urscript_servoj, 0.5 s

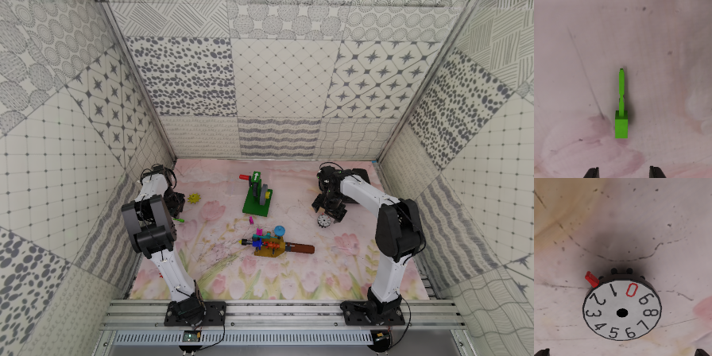R joints 19 111 87 -66 1 56, 344 -190 81, -1 -1 -100, -61 -79 1, 78. L joints 21 114 90 -63 0 -55, 358 445 68, 2 1 -100, 97 -23 2, 32. Camera -116 76 888, 64 -1 -77, 0 -100 2
servoj([0.3298, 1.9419, 1.5266, -1.1582, 0.0100, 0.9815]) # right
rq_move(34) # right
servoj([0.3676, 1.9981, 1.5634, -1.1011, -0.0036, -0.9661]) # left
rq_move(165) # left

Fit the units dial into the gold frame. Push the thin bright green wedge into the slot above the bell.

servoj([0.3174, 1.9686, 1.4193, -1.0190, 0.0049, 0.9692]) # right
rq_move(31) # right
servoj([0.3718, 2.0522, 1.4824, -0.9870, -0.0028, -0.9327]) # left
rq_move(168) # left
